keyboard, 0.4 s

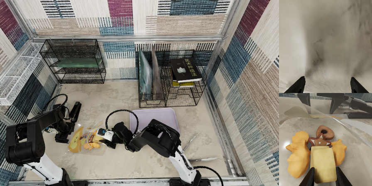R -235 872 373, -89 41 20, 17 -11 98, 33. L -443 888 391, -3 100 0, 12 1 99, 70. Camera 909, -1 77 63, 100 2 0

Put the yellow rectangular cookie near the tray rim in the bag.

R> r1 z15
